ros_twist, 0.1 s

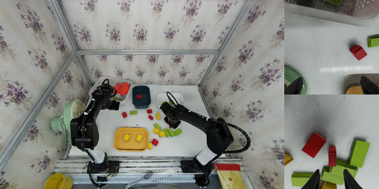R 270 -173 75, 18 -19 -97, -72 -70 0, 36. L 369 287 141, 26 -1 -97, -5 -100 0, 89. Camera -123 64 889, 64 -1 -77, -1 -100 1

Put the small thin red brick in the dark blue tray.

right_twist: {linear: {x: 0.006, y: -0.018, z: -0.056}, angular: {x: -0.01, y: 0.03, z: 0.00}}
right_gripper: {position: 0.036}
left_twist: {linear: {x: 0.000, y: 0.000, z: 0.000}, angular: {x: 0.00, y: 0.00, z: 0.00}}
left_gripper: {position: 0.089}
